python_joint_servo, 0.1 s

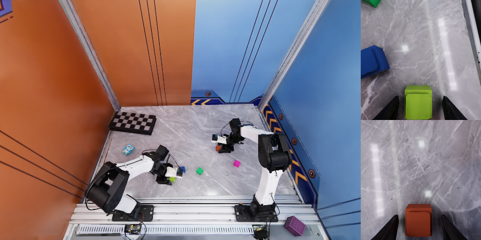R joints 7 116 74 -43 -28 -77, 368 -187 20, 4 46 -89, 99 -11 -1, 58. L joints -29 85 37 -33 26 69, 171 124 19, -10 -45 -89, -99 17 2, 59. Camera -121 59 900, 64 1 -77, 1 -100 -1
right.servo_j([0.118, 2.024, 1.289, -0.747, -0.481, -1.335])
right.gripper.move(0.058)
left.servo_j([-0.508, 1.480, 0.643, -0.585, 0.455, 1.198])
left.gripper.move(0.059)

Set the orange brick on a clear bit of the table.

right.gripper.move(0.019)
left.gripper.move(0.058)
